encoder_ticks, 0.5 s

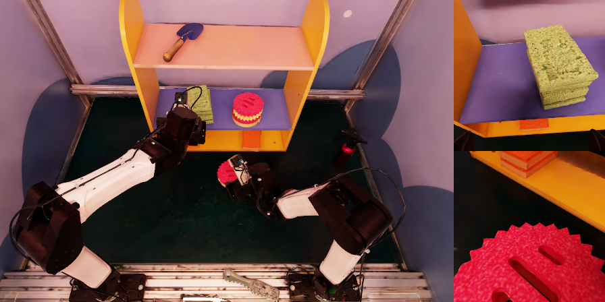R joints 37 101 35 33 -1 -4, 341 -57 51, 66 50 -56, 62 -78 5, 84. L joints -35 92 70 -9 -31 -14, 429 108 236, 89 0 -46, -3 -100 -7, 96. Camera -104 -4 857, 57 -2 -82, 0 -100 3
2466,3200,2441,2421,2035,1998,84,1652,3099,2840,1947,1695,1894,96

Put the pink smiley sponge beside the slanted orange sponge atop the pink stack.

2514,3088,2527,2284,2259,2093,70,1690,2959,2738,1861,1793,1936,96
